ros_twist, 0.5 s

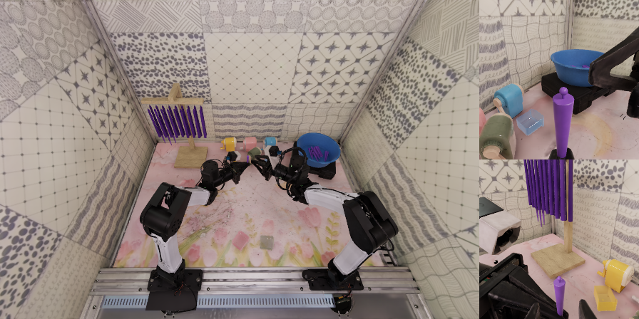R 401 -11 243, 54 84 -3, 84 -54 0, 27. L 419 27 190, 55 -84 -3, -84 -55 3, 4. Camera -119 61 881, 63 0 -77, 0 -100 0

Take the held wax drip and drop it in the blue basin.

right_twist: {linear: {x: 0.000, y: 0.000, z: -0.002}, angular: {x: 0.00, y: 0.00, z: 0.00}}
right_gripper: {position: 0.028}
left_twist: {linear: {x: -0.001, y: -0.001, z: -0.002}, angular: {x: 0.00, y: 0.00, z: 0.00}}
left_gripper: {position: 0.000}
